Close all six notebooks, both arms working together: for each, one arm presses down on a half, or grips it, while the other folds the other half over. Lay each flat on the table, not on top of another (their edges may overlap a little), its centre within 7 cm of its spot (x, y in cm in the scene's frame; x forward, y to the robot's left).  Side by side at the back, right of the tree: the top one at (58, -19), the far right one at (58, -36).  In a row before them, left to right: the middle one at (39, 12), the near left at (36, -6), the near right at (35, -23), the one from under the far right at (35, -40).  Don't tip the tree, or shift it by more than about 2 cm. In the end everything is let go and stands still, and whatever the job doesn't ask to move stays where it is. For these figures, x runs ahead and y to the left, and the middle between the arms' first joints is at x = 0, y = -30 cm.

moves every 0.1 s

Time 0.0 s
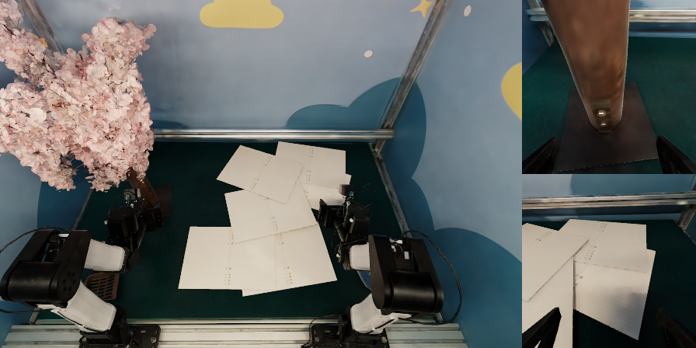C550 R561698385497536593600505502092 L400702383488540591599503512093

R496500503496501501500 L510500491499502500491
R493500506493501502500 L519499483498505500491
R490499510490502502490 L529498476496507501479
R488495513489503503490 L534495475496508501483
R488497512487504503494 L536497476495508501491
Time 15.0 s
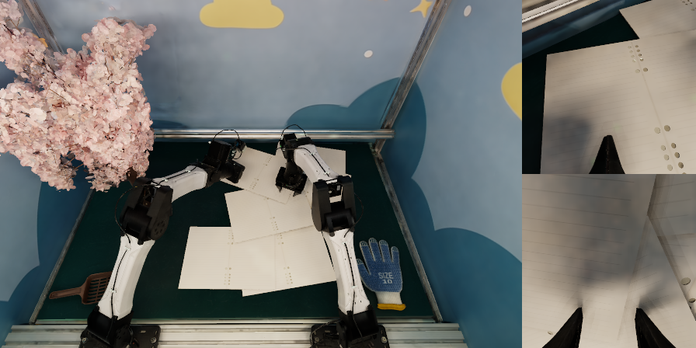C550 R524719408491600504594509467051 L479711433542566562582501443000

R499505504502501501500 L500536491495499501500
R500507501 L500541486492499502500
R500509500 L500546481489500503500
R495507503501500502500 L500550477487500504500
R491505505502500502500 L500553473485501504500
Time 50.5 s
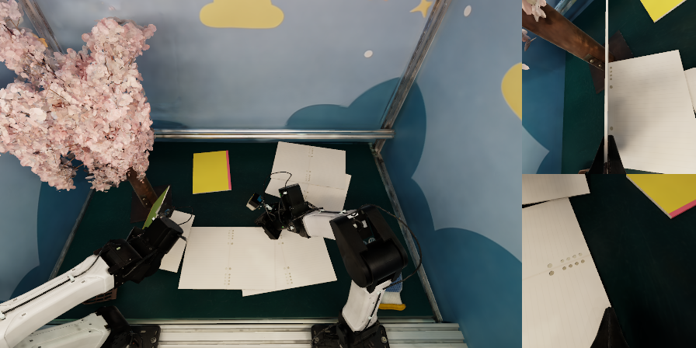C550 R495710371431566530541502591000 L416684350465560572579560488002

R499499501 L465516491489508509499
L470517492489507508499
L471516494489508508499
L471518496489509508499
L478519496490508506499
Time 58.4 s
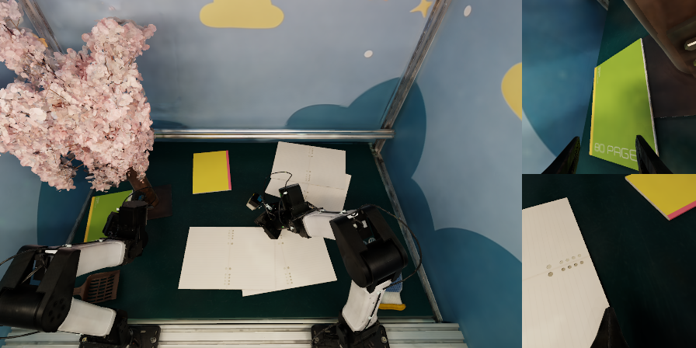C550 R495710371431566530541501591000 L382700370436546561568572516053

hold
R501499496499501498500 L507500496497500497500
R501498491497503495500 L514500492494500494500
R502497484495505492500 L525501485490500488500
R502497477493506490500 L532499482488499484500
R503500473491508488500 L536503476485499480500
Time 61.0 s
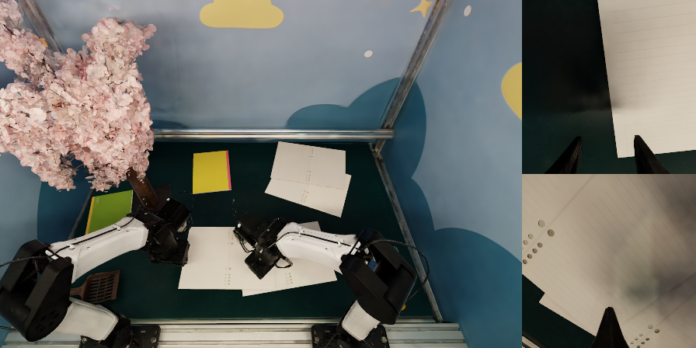C550 R498712334486598511569502572000 L435712339505600506599496487050

R501505496498503494500 L512503487491499495500
R501505497498503494500 L511503487491499495500
R500504498498502495500 L509502488492499496500
R500504499498502496500 L507501489493499497500
R500503500499501497500 L504501490494499498500
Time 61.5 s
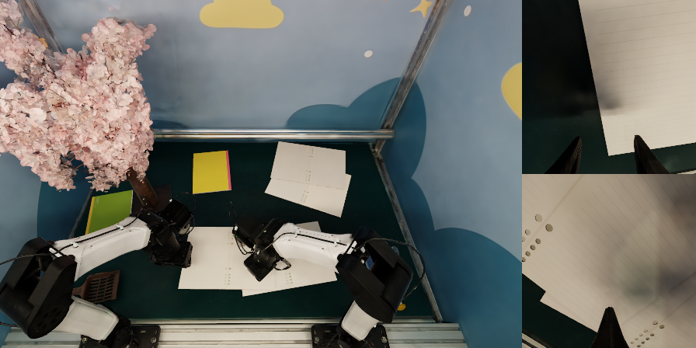C550 R499712333489599509571501570000 L438713337509600502599491487050

R500503501499501497500 L503501491494498499500
R500503501499500497500 L502501491494498499500
R500503501500500497500 L501501491494499500500
R500502501 L501500493495499500500
L501499495497499500500
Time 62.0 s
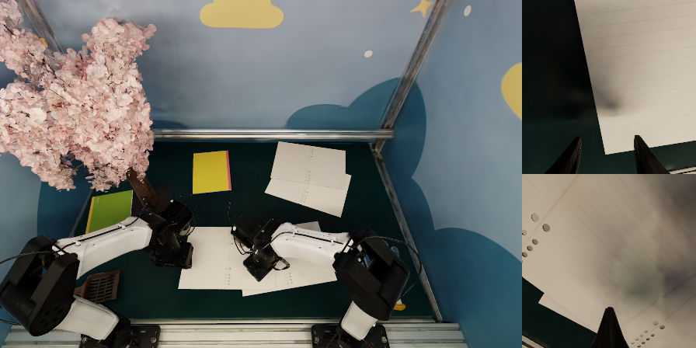C550 R498713333491599509571500570000 L438714335510599499599490488050

L501498497
L501498500
L500498501
L500498501
hold
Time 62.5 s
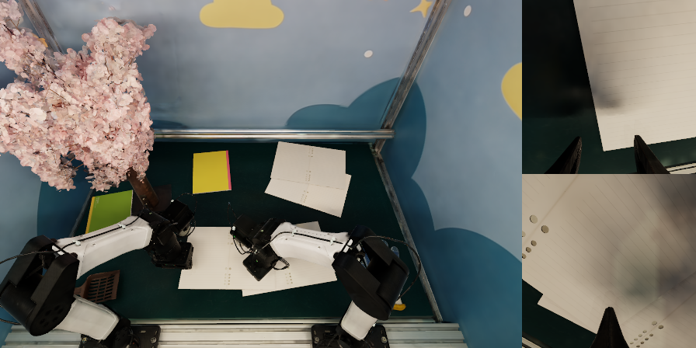C550 R498713333491599510571499570000 L438713335510599498599490489050

hold
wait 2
R499508500499501500500 L503508498
R498516500 L506516495500501500500
R498518499 L505520495
R498517499 L501522495
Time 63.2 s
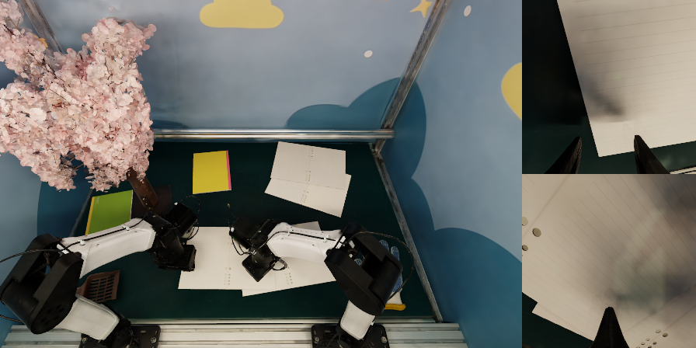C550 R498716334493599509572499570000 L440716334510599498599490488050

R500514498 L498520496
R501513498 L498517497499500501500
R501513498 L498515496
R502514498 L498513495
R502514498 L502509496
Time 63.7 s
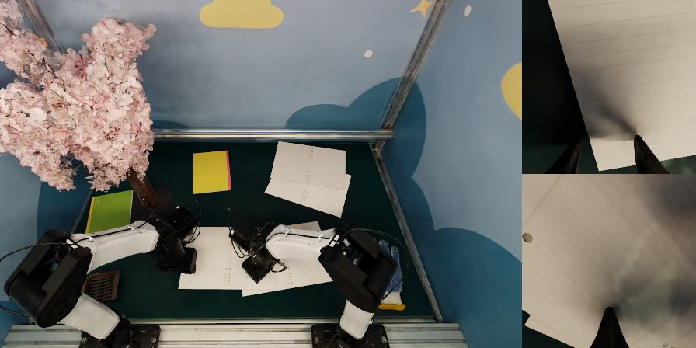C550 R497719334492599509572499570000 L440720334510599497599490488050

R502514497 L506506497499500499500
R502514497 L509504498
R502517497 L511503499500500498500
R502517497 L510503500
R502517497 L510502502501500497500
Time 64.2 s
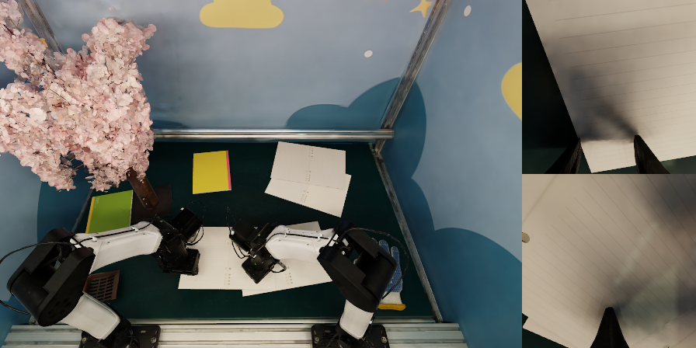C550 R497720334492599509572499570000 L442720333510599497599490488050

R502517497 L511501503500500495500
R502517497 L512501502500501495500
R502517497 L515500503501501494500
R502517497 L518499504501502492500
R502517497 L520499505502502491500
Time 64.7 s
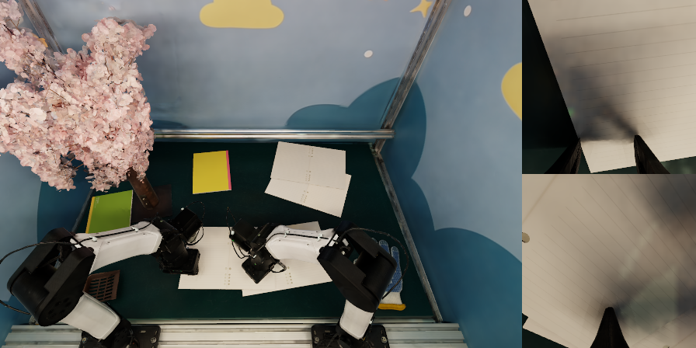C550 R497720334492599509572499570000 L442720333510599497599490489050

R502517497 L520499505502502491500
R502517497 L520499505502502491500
R502517497 L520499505502502491500
R502517497 L520499505502502491500
R502517497 L520499505502503491500
R502517497 L519499505502503491500
R502517497 L519499505502503491500
R502517497 L519499505502503491500
R502517497 L520497506502503491500
R502517497 L521495507502503491500
R502517497 L521493507502503491500
R502517497 L521491507502503491500
R502517497 L521490507503503491500
R502517497 L521489507503503491500
R502517497 L521489507506502490500
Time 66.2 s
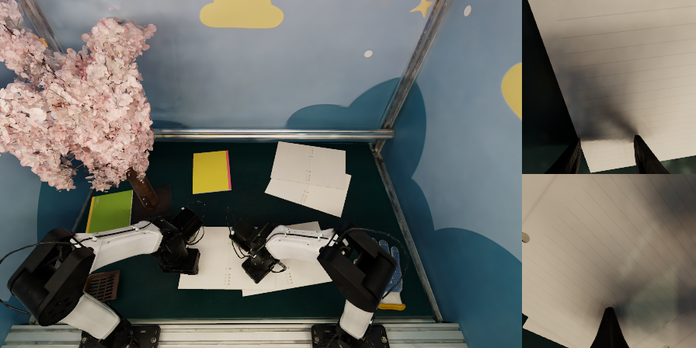C550 R497720334492599509572499570000 L442719333509600497599491489050

R502517497 L521488507508502489500
R502517497 L521488507511502489500
R502517497 L521489507513502488500
R502517497 L522491507513502488500
R502517497 L522491507513502488500
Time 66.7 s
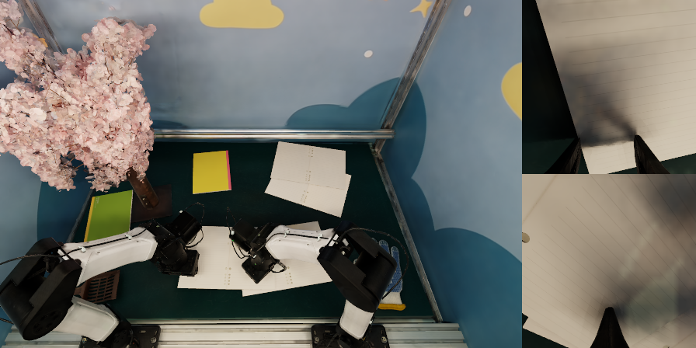C550 R497720334492599509572499570000 L442718333510599506599491488050

R502517497 L522491508513502488500
R502517497 L522491508513502488500
R502517497 L522491508513502487500
R502517497 L522491508514502487500
R502517497 L522490508514502487500
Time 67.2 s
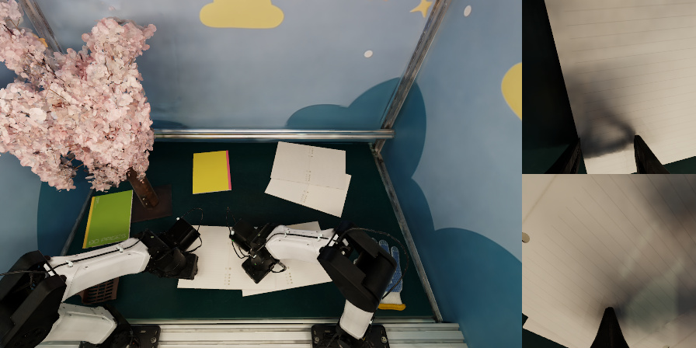C550 R497720334492599509572499570000 L442717333511598518599491487050

R502517497 L522489508514502488500
R502517497 L524488509510497486500
R502517497 L527486511507492484500
R502517497 L526483511505489478500
R502517497 L526479511504488473500
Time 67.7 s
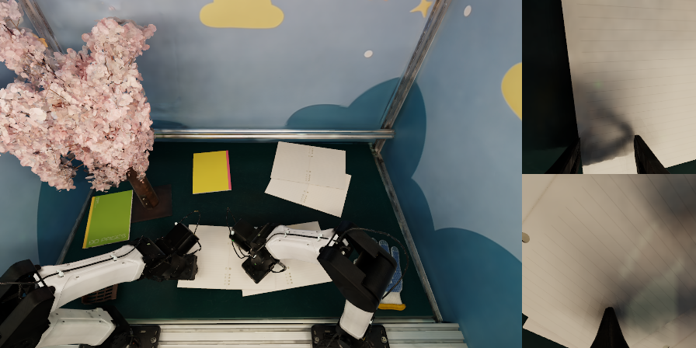C550 R497720334492599509572499570000 L443716333513596525599487496050

R502517497 L524475509504492469500
R502517497 L523473507503497466500
R502517497 L522473505503501466500
R502517497 L521473503504504466500
R502517497 L520473502504506469500
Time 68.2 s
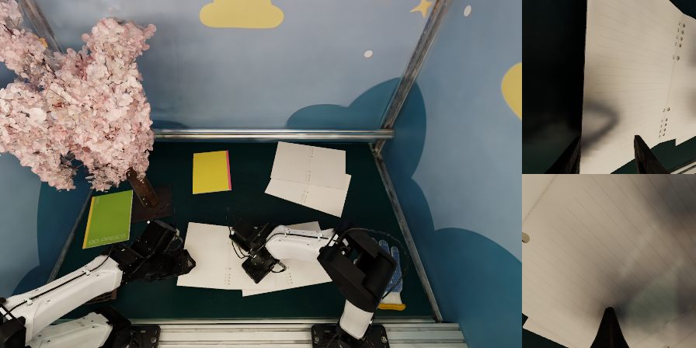C550 R497720334492599509572499570000 L443710334537588529591459508050

R502517497 L519473501504507471500
R502517497 L523473500511504477492
R502517497 L527475499518499482492
R502514497 L530473499523494488488
R502511497 L528473503523488492492
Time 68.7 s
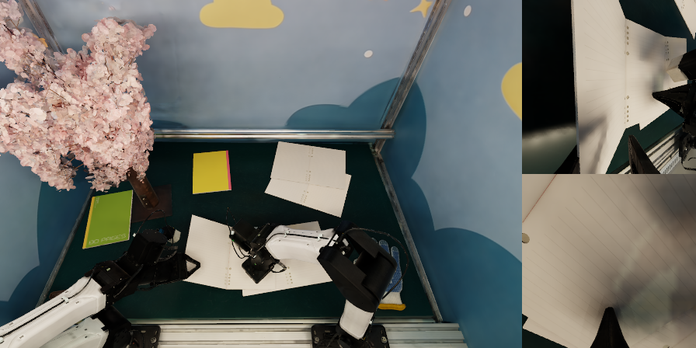C550 R498720334492599509572499569000 L452701330556573538580440496038

R502510497 L513480512520481499493
R502508497 L502486518517478502500
R502507497 L496490520516478505494
R502505497 L495489520516479505500
R502504497 L499485518517482505494
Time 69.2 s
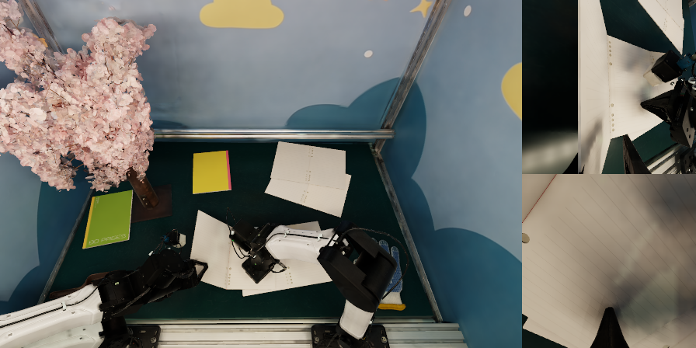C550 R498720334492599509572499569000 L457698329548568555583445496028

R502502497 L502478518519483504500
R502501497 L505474518520484504494
R502500497 L505473517520484503500
R502494497 L496480517516486501488
R502490497 L488486517512488500490
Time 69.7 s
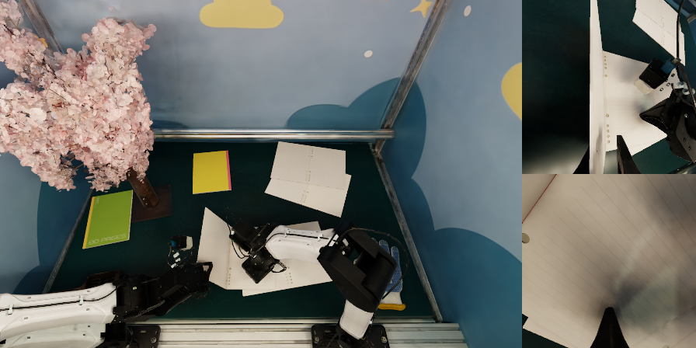C550 R498720334492599509572499569000 L461695330538563568588452495015

R501488498 L484490515509490498495
R500485499 L486492513508492499487
R499483500 L487495511506493500487
R499482500 L489496510506493500500
R499482500 L490495510506494500500
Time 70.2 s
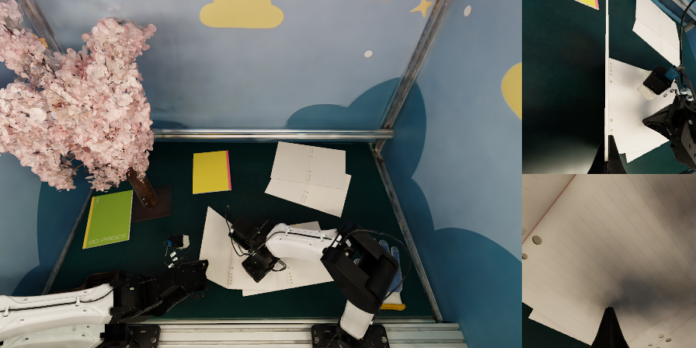C550 R498717333493599508572499570000 L460694331537561570587451496002

R499483499 L490495510506494500500
R499486499 L490495510506494500500
R499489499 L490495510506494500499
R499491499 L491494509505494500499
R499492500 L493494508505495500499
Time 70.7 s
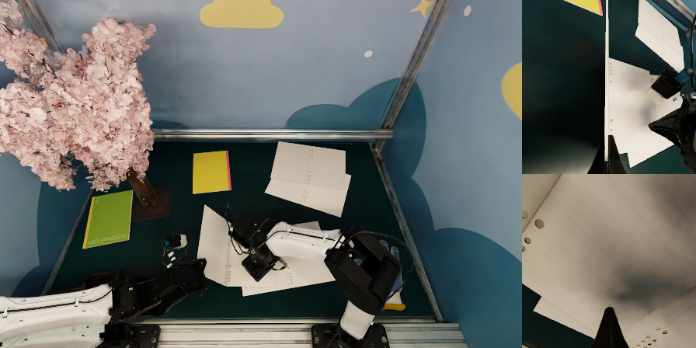C550 R498715333494599508572499569000 L458694332534559573587452498002

R498491500501500503500 L497495506504497500499
R498493500 L499497503
R499495500
hold
hold
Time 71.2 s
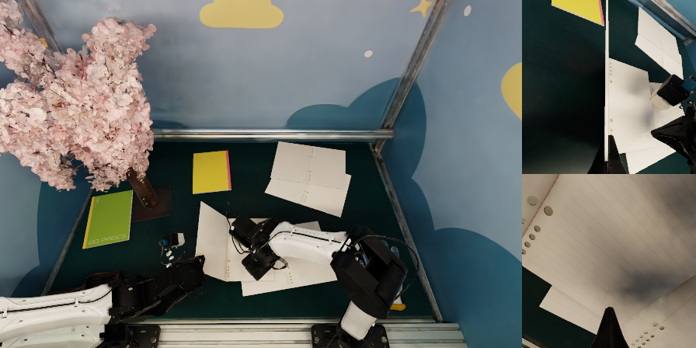C550 R498713333491599510572499569000 L458692333533557576587451499002

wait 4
R491499509503500503500 L492496506494505504499
R483497517506500506500 L483491513489510507499
R473495527510500509500 L475489517490513510499
R465494535513500512500 L479487513493517512499
R462496539513500513500 L484493508495520513499
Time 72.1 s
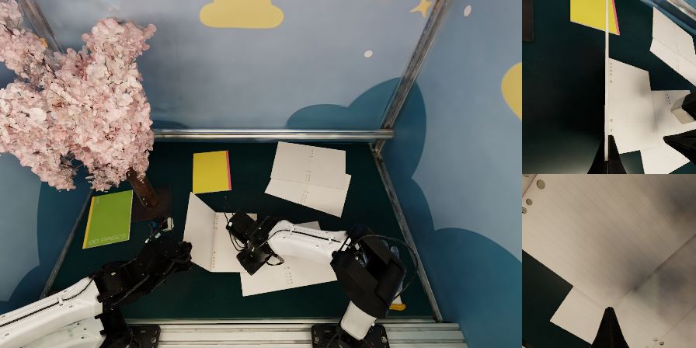C550 R491710339482597516572501569000 L446690342528564571591460501002

R462500542514500512500 L484496508496520514499
R462501544515499512500 L483494510498520514499
R462500544516499513500 L484490511499520512499
R461500545517499513500 L485488512501520511499
R460500546517500514500 L485489513501520511499
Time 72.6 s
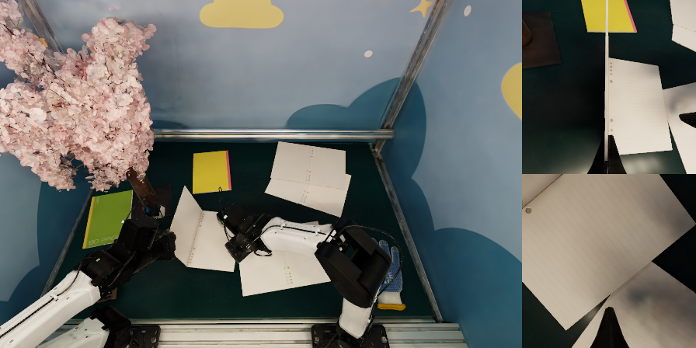C550 R479711351469590529571502570000 L434690349523571567597478490002

R460500547517500514500 L486491513501520511499
R460500547518500514500 L486490513502519511499
R459500548519500515500 L486489514503519510499
R459499547519500515500 L485490514504518510499
R459500547519500515500 L484491515504518510499
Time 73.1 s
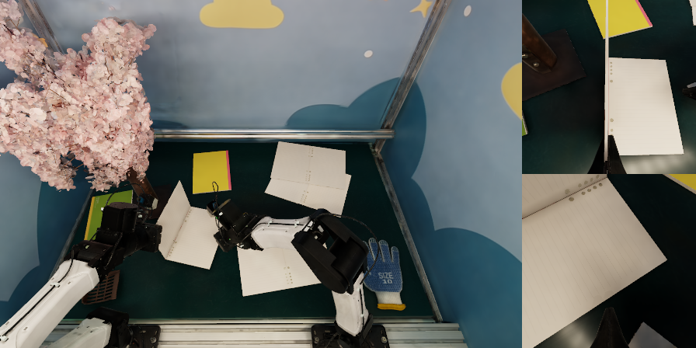C550 R466714364456579542571502571000 L422689355519574565597495477002

R459500548519500516500 L483493515505518510499
R460500548519500516500 L483494516505518510499
R462500545518500515500 L483497515505516509499
R464499542518500515500 L484498515505515509499
R474500531514501512500 L493500509505512507499
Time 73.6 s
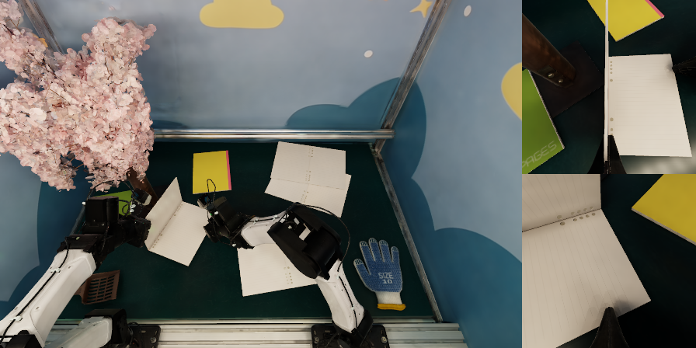C550 R453718377445565553570502571000 L412690361519573566593509464002

R484503522511501508500 L502502504504509505499
R494508513507501504500 L508503500503506505499
R498514509504501501500 L509505499504504506499
R501516506 L510504497504502509514
R503518505502501498500 L511504495503501511507
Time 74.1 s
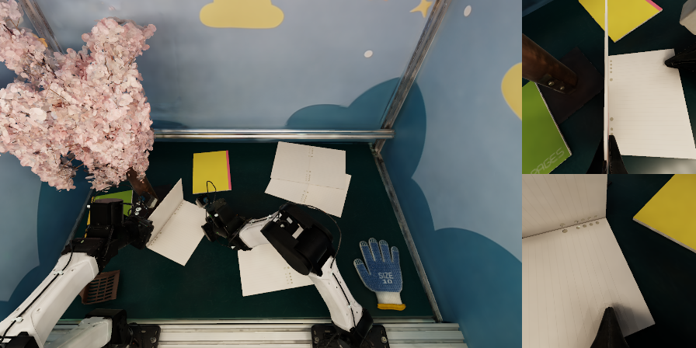C550 R451720379442560555570502571000 L414692361515572568588521458007

R505520503501501497500 L511503495502499512508
R507523501499501496500 L509501496503498512500
R507523501499501496500 L511503494501497508517
R507523501499501496500 L514506491498495504514
R507523501499501496500 L517509490496495501521
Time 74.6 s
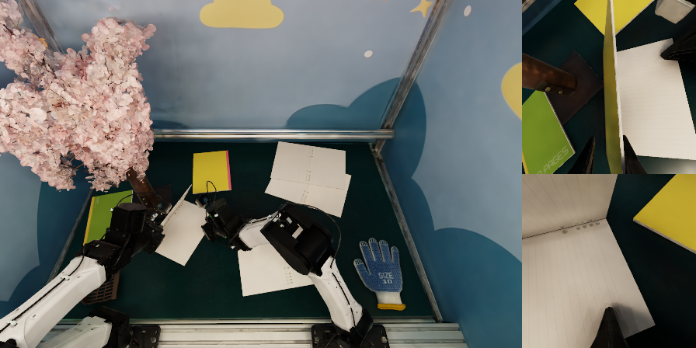C550 R451720379442560555570502571000 L421692359505571570583536457028

R507523501499501496500 L517514489494494500514
R503508505502501499500 L515519488492493499518
R499493507504501501500 L514520488492493499511
R499490507503501501500 L510516490494494498506
R501487506503501501500 L511519490494494498500
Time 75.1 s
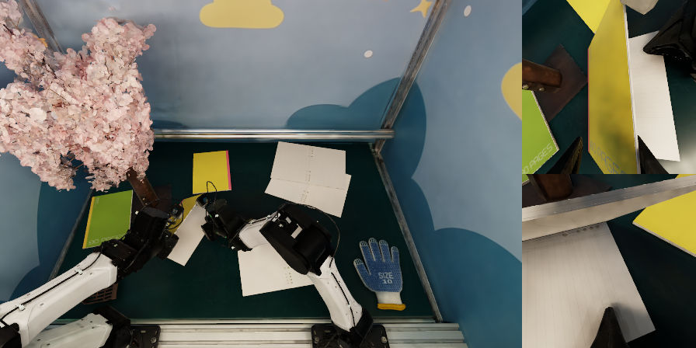C550 R450720380441559556570501572000 L427697356501574567583537458048

R503484505503501501500 L514523489493494499500
R513481500503501501500 L517532487493495499500
R522479495503501501500 L516536488495496498500
R532476490503501501500 L511533491498495497500
R533472489503501503500 L509529494499495496500
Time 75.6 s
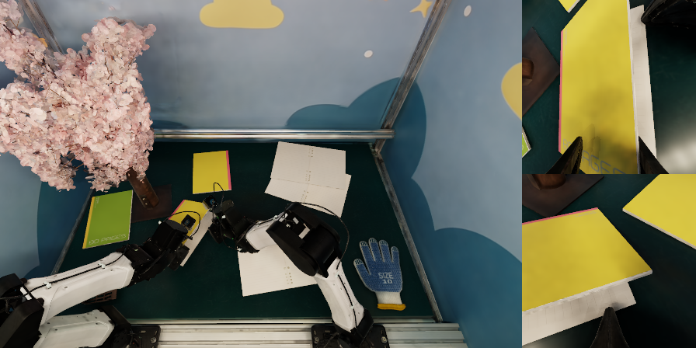C550 R459720377444561556571500570000 L432709351497578562582537456048

R533469487504500504500 L511515496500496496500
R531464487505499506500 L513504496501496495500
R518464493506498507500 L511498497501497496500
R514465494507498507500 L508495495500496496500
R512468494507498507500 L506493494499496497500
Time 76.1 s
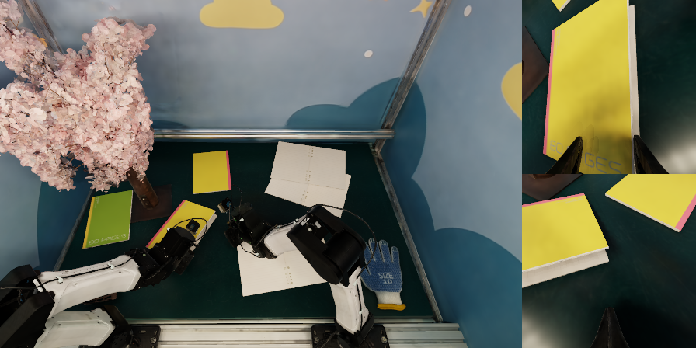C550 R472716372446562556572500569000 L436711350498577564583537458048

R516472491506498506500 L506490492498497497500
R510472495506498506500 L505490494498497497500
R503473499506498506500 L502487494498497497500
R499475501506498506500 L500487493498498498500
R499478500505498506500 L500486492498498498500
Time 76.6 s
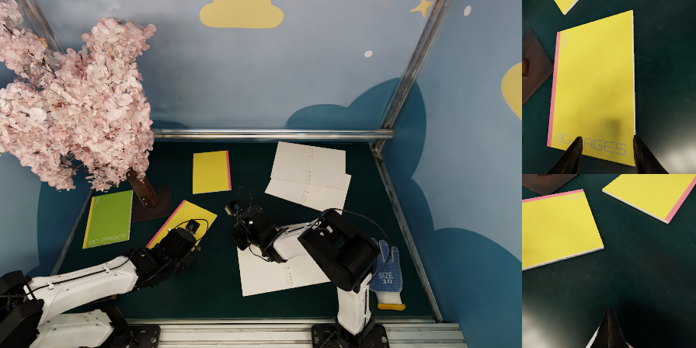C550 R477714369445562556572500570000 L436708349498577564584537459048

R499479500505499506500 L500487493497498498500
R498478501506499506500 L500489493497498498500
R497478501506499506500 L499490493497498498500
R498477501506499506500 L499490492497499498500
R498477502506499506500 L500490493497499498500
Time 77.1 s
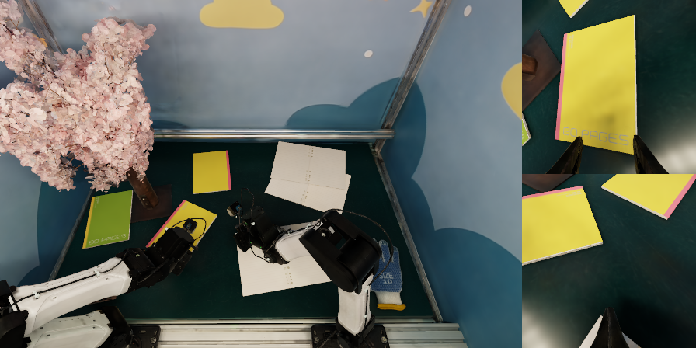C550 R478714368446562556572500570000 L435704347497576564584537460048

R497477502506499506500 L502493495497499498500
R496477503506498506500 L502496496497499498500
R495478502506498505500 L502497496497499498500
R495478502505498505500 L503497496497499498500
R495478502505499505500 L503497497498499498500
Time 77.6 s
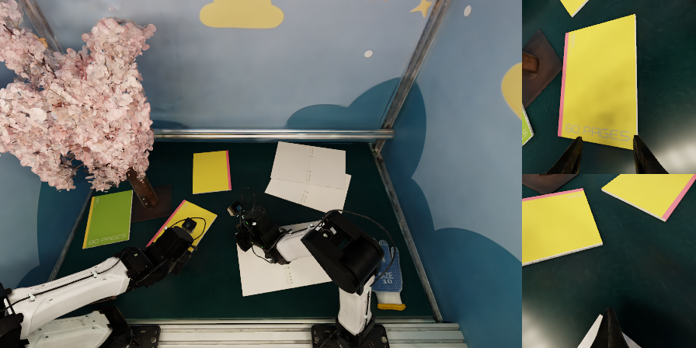C550 R478713369444561557571500570000 L435703347497577564584537460048

R495481503505499505500 L503497498498499498500
R497489502503499503500 L502499498
R499497500 L502500498
L502501498
L502502499
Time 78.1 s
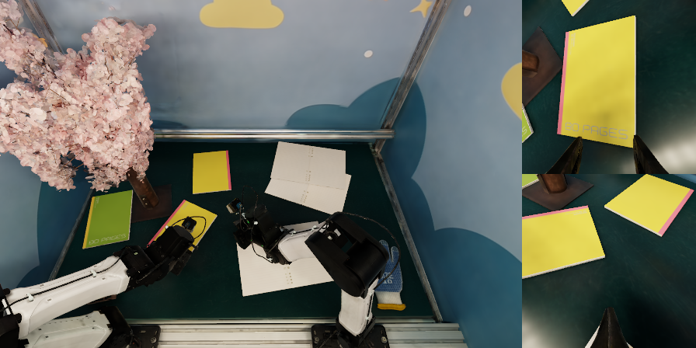C550 R477709369442557558571500571000 L436702346497578563585535460048

L502501499
hold
hold
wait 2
R511500495497500497500 L508500498497498498500
R521500490495499494500 L515500496494495497500
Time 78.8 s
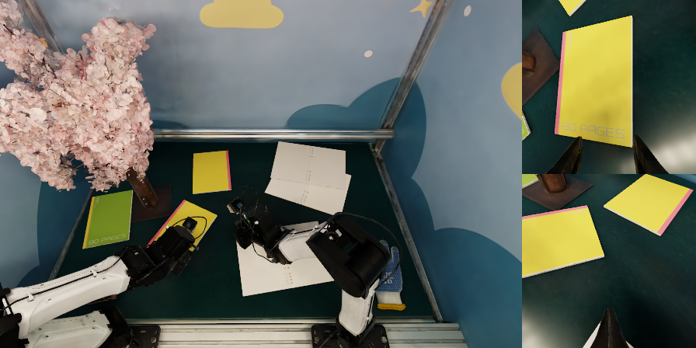C550 R479708369442557558571500571000 L437702346498579562585533460048

R533500484492498491500 L523501493490493496500
R539503479489497488500 L525504490488490495500
R539509476488497486500 L522506487487489495500
R541515473486496485500 L521508485486488496500
R543519470484495484500 L521509485485487496500
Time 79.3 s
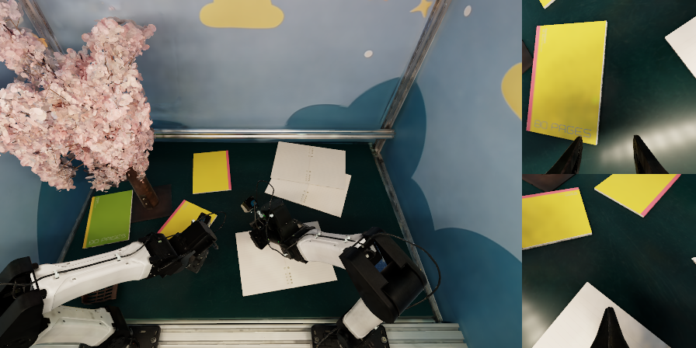C550 R493704364448567553570498571000 L450701344499586551591522464048

R542519470484495484500 L520510485485487496500
R542518469484495484500 L520511485485487496500
R543518467483495484500 L520511483485487496500
R542518468484495484500 L520511484485488497500
R543517467483495484500 L521512484485488497500
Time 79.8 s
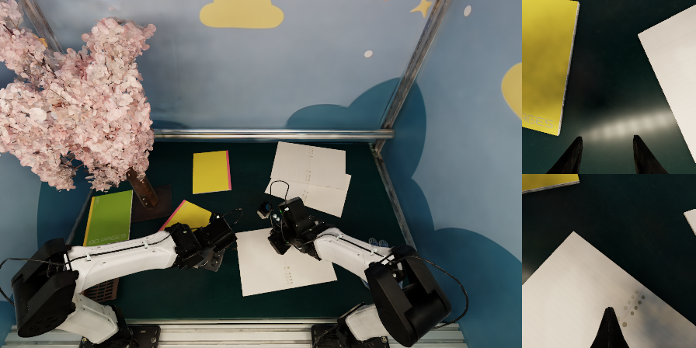C550 R509706357459581542568497573000 L461703340500593537596510474048

R543516467483494485500 L521513484484488497500
R541515468484494486500 L520514483485489497500
R540513469484494486500 L520514483484489497500
R540512468484494486500 L521515483484489497500
R538511469485494487500 L521515484484489497500
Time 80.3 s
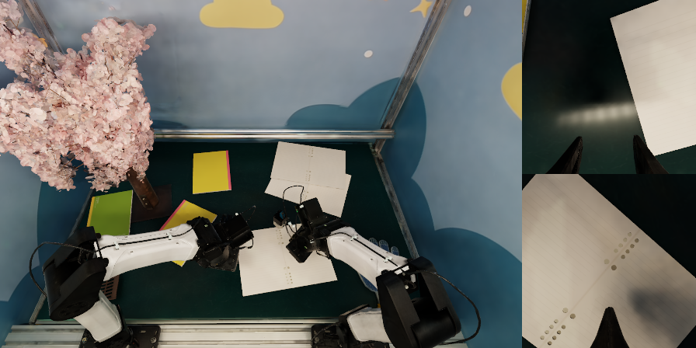C550 R525710349472592528566497575000 L473706336505598522599498486048

R537509471486494487500 L520516483485490498500
R534509473487494488500 L518515484486490498500
R531509476487495489500 L515514486487491499500
R528507478489496490500 L511513487488492500500
R521506481490496492500 L506511489490494501500
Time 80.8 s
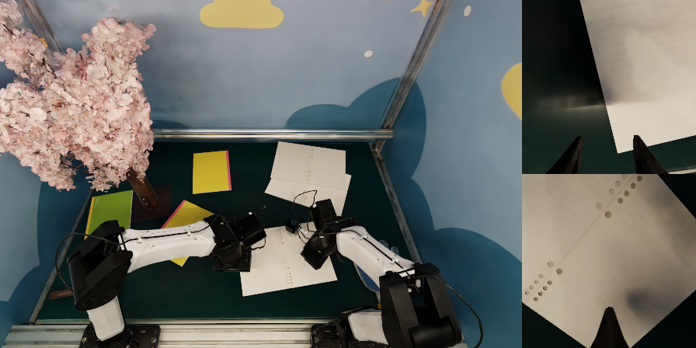C550 R537712343481597517563498578000 L482710333510599509600491497048

R517505483491496493500 L503511490492496501500
R515505485492497494500 L502510491493497502500
R514504486492498494500 L501511492493497502500
R513504486492498494500 L502510493494497502500
R512504486492498495500 L500510493494497502500
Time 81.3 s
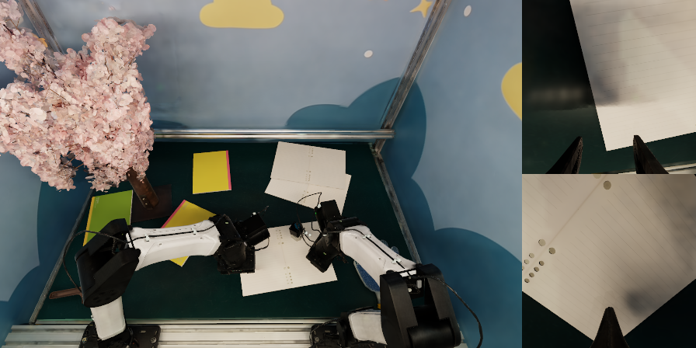C550 R541713340486598513561498579000 L485711332511599504599488502048

R512504486493498495500 L501510493495498502500
R512505487493499495500 L501510493495498502500
R509504488493499496500 L500509494496499503500
R506504488493499497500 L498508496496499503500
R504504488493499497500 L496507497497499503500
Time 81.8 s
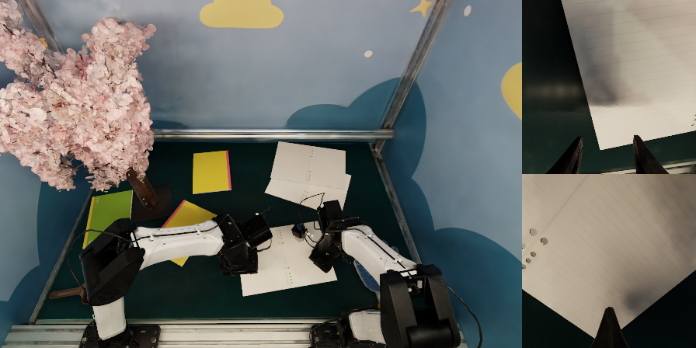C550 R543713340488598513560497580000 L487712331513599502599487504048

R504504489494499498500 L494507497497500503500
R504504489494499498500 L494508497498500504500
R503504489494500498500 L493508497498500504500
R503503490494500498500 L494507497498500504500
R502503492495500498500 L494505498498500503500
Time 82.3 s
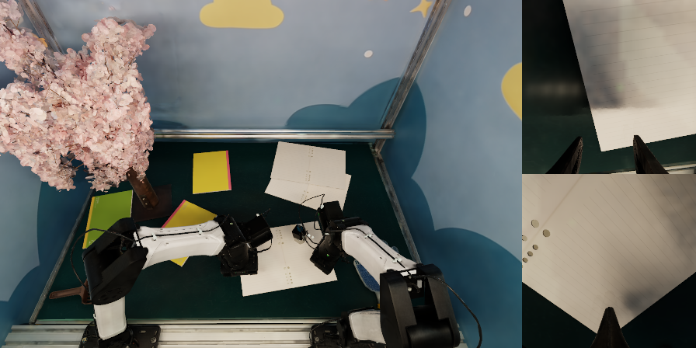C550 R544713338489599509560499580000 L486713330511599500599489504048

R501502496497500499500 L496503498
L498501499
R499499502
R499499502
R499499502
R499499502
R500499502
R500499502
R499499502
R499499502
R499499502
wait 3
R499507504 L504507499501499500500
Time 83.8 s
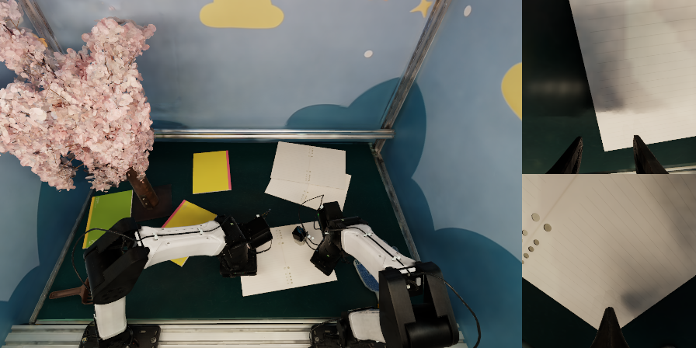C550 R545714337490599507560501580000 L485714330509600499599491504048

R499514507 L507514497501498499500
R499517506 L507517498
R500516503 L504517499
R500513500 L499517499
R501513496 L496517498500498501500
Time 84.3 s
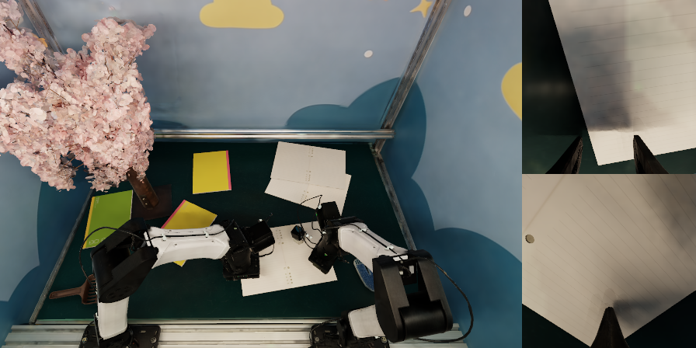C550 R544718340490599508560500580000 L487718329510599499599490505048

R501512495 L496515498
R501512494 L496512498500499502500
R501511494 L501507499500499500500
R502511493 L506504500501500499500
R502510493 L511504501
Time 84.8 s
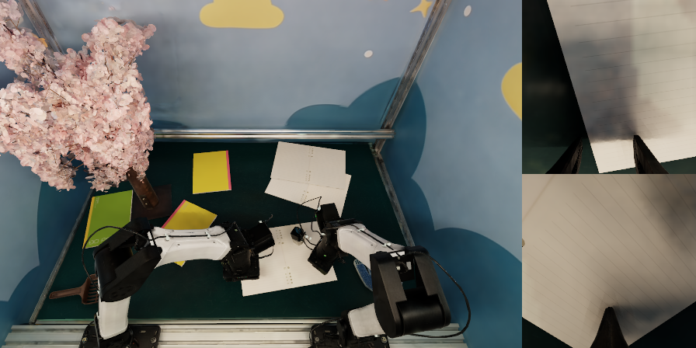C550 R544720340490599508560500580000 L487720329510600499599491505048

R502510493 L515503502501500498500
R502509493 L518501503502500496500
R502509493 L517500504502500494500
R501509493 L517499504502500493500
R501509493 L517500504502500493500
R502509493 L520499506503500492500
R502508493 L522498506503500491500
R502509493 L525497507504500490500
R501508493 L528496508504500489500
R501508493 L528495508504500489500
R502508493 L528495508504500489500
R502508493 L528496508504500489500
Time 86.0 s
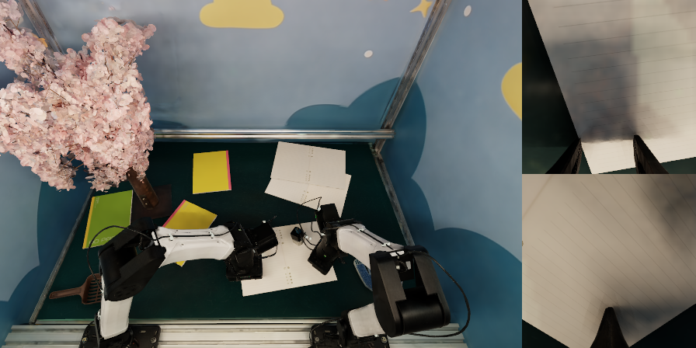C550 R544720340490599508560499580000 L489720329509600499599491506049

R502508493 L528495508504501489500
R501508493 L528495508504501489500
R501508493 L528495508504501489500
R501508493 L528495508504501488500
R502508493 L528495508504501488500
R502508493 L528495508504501488500
R502508493 L529493509505501488500
R501508493 L530491509505501488500
R501508493 L531489509505501487500
R502508493 L531487509505501487500
R502508493 L531485509505501487500
R502508493 L530484509505501487500
R501508493 L531484509508500488500
R501508493 L531483509511500488500
R501508493 L531482509513500488500
R502508493 L531482508514500487500
R502508493 L531481508515499486500
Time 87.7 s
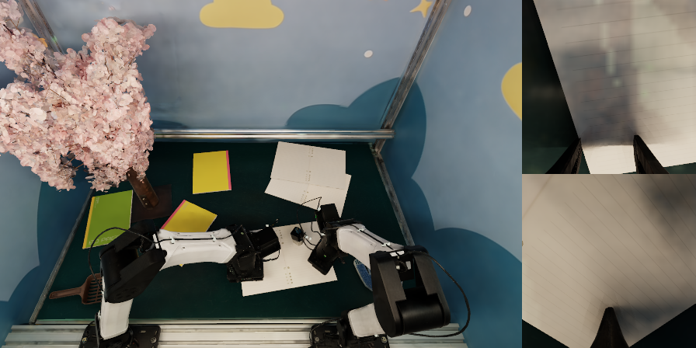C550 R544720340490599508560499580000 L489720329506600505600494505049

R502508493 L531480508515499485500
R501508493 L531479508516499484500
R501508493 L531478508515499484500
R501508493 L531478508515499484500
R502508493 L531477508515499484500
